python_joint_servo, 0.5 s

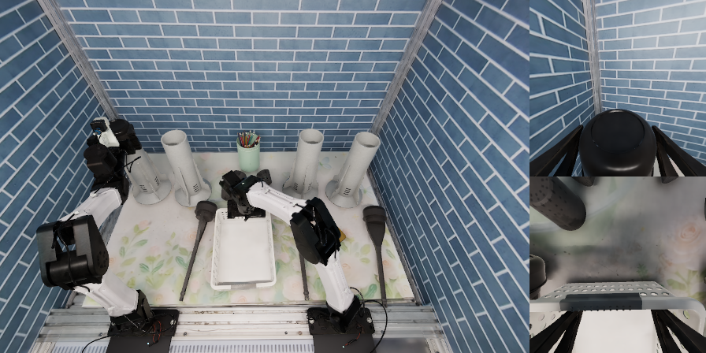R joints 45 122 101 -56 10 40, 352 -4 76, 27 2 -96, 4 -100 -1, 87. L joints 14 97 66 40 0 0, 517 431 349, 96 23 16, 23 -97 -1, 91. Camera -128 -57 881, 64 -2 -77, -1 -100 1
right.servo_j([0.786, 2.133, 1.761, -0.985, 0.180, 0.704])
right.gripper.move(0.087)
left.servo_j([0.246, 1.691, 1.153, 0.698, 0.002, 0.008])
left.gripper.move(0.091)

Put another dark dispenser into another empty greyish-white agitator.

right.servo_j([0.644, 1.922, 1.728, -1.210, 0.088, 0.433])
right.gripper.move(0.088)
left.servo_j([0.229, 1.370, 0.941, 0.502, 0.014, 0.011])
left.gripper.move(0.092)
